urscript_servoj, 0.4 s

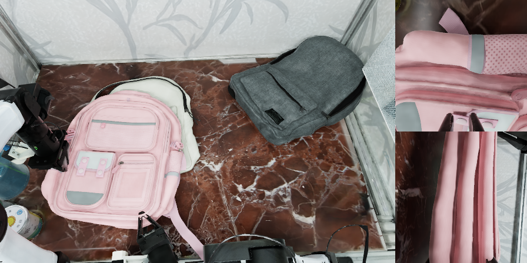R joints 91 128 47 65 63 -76, 141 117 64, 89 44 -13, 11 7 99, 40. L joints 7 101 78 -75 1 -83, 281 336 114, -15 -3 -99, 99 -1 -15, 14. Camera -7 -26 789, 48 0 -87, -4 -100 -2
servoj([1.5907, 2.2373, 0.8192, 1.1365, 1.0960, -1.3279]) # right
rq_move(146) # right
servoj([0.1231, 1.7635, 1.3668, -1.3159, 0.0174, -1.4523]) # left
rq_move(216) # left

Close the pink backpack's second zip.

servoj([1.6014, 2.2428, 0.8217, 1.1410, 1.1143, -1.3250]) # right
rq_move(253) # right
servoj([0.0241, 1.7305, 1.5176, -1.3229, 0.0090, -1.1859]) # left
rq_move(201) # left
